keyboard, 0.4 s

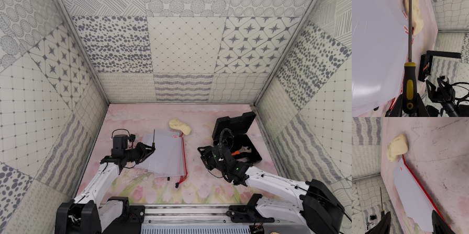R 138 755 376, -47 58 67, 35 82 -46, 54. L -121 737 383, 72 51 47, 46 -86 23, 18. Camera 881, 0 77 64, 100 0 0

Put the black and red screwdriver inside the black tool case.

R> a47 r7 w9 i7 q6 j9 L> d38 r10 w17 i1 e5 l12 x18
